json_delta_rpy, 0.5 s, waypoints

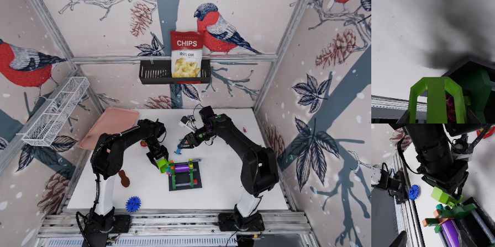R 293 -41 222, -13 83 -55, 70 -32 -64, 47. L 268 72 70, -42 -28 -86, 54 -84 1, 52. Camera -127 -58 881, 64 0 -77, -1 -100 -1

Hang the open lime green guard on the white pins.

{"right": {"position": {"x": -0.3, "y": 0.4, "z": -0.2}, "rotation": {"roll": -0.1, "pitch": 0.3, "yaw": 0.0}, "grip": 0.49}, "left": {"position": {"x": 0.0, "y": 0.4, "z": -6.8}, "rotation": {"roll": 1.2, "pitch": -0.3, "yaw": 0.4}, "grip": 0.12}}
